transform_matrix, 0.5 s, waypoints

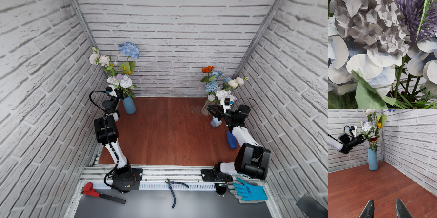R 353 -243 310, 46 89 0, 89 -46 -2, 22. L 534 391 332, 86 -31 41, -34 -94 0, 5. Camera -131 64 894, 63 0 -78, 1 -100 1
right matrix: 0.017 0.886 0.463 0.353 -0.005 -0.463 0.886 -0.243 1.000 -0.017 -0.003 0.310; gripper: 0.022
left matrix: -0.382 -0.339 0.860 0.534 0.135 -0.941 -0.311 0.391 0.914 -0.003 0.405 0.332; gripper: 0.005

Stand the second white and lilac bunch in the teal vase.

right matrix: 0.016 0.886 0.464 0.353 -0.005 -0.464 0.886 -0.243 1.000 -0.017 -0.003 0.310
left matrix: -0.356 -0.325 0.876 0.532 0.114 -0.946 -0.304 0.395 0.928 -0.009 0.373 0.290; gripper: 0.000
